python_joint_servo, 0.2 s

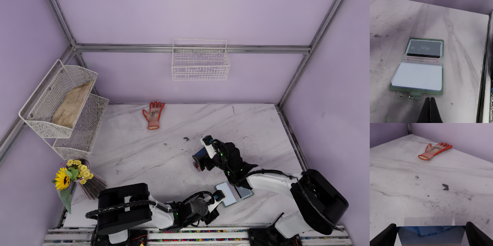R joints 38 88 39 23 -3 -2, 332 -26 123, 66 60 -45, 67 -74 0, 84. L joints -77 100 29 41 -13 -6, 125 -87 52, 41 -78 -48, -89 -46 0, 0. Camera -114 67 889, 63 -2 -78, -1 -100 1
right.servo_j([0.666, 1.530, 0.674, 0.399, -0.049, -0.033])
right.gripper.move(0.084)
left.servo_j([-1.341, 1.746, 0.506, 0.723, -0.229, -0.112])
left.gripper.move(0.000)

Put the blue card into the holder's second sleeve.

right.servo_j([0.688, 1.431, 0.700, 0.162, 0.081, 0.167])
right.gripper.move(0.080)
